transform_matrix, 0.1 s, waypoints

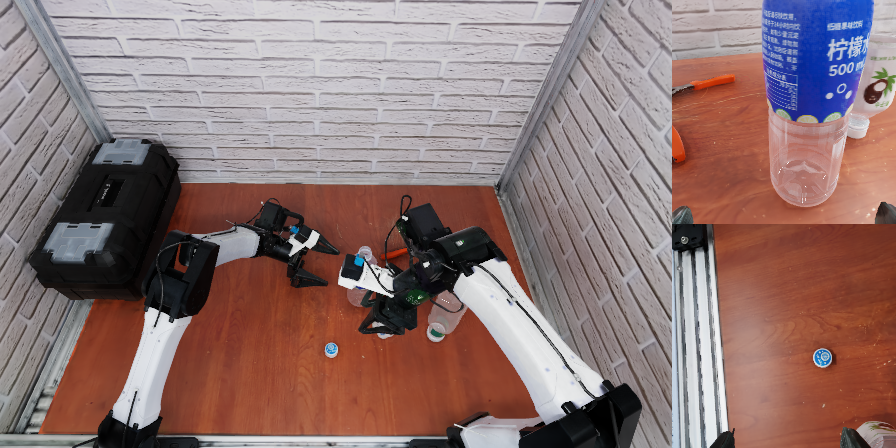R 193 -113 246, -6 61 -79, 97 -13 -18, 53. L 402 -42 73, -30 -94 -13, -95 30 1, 92. Camera -113 -48 891, 62 -1 -78, 0 -100 2
right matrix: 0.216 0.974 -0.065 0.193 0.782 -0.133 0.609 -0.113 0.585 -0.182 -0.790 0.246; gripper: 0.053
left matrix: -0.033 -0.953 -0.300 0.402 -0.130 0.301 -0.945 -0.042 0.991 0.008 -0.134 0.073; gripper: 0.092

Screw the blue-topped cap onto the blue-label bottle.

right matrix: -0.439 0.895 -0.083 0.211 0.847 0.443 0.295 -0.068 0.300 0.059 -0.952 0.176; gripper: 0.052
left matrix: -0.047 -0.948 -0.315 0.402 -0.095 0.318 -0.943 -0.041 0.994 -0.014 -0.105 0.075
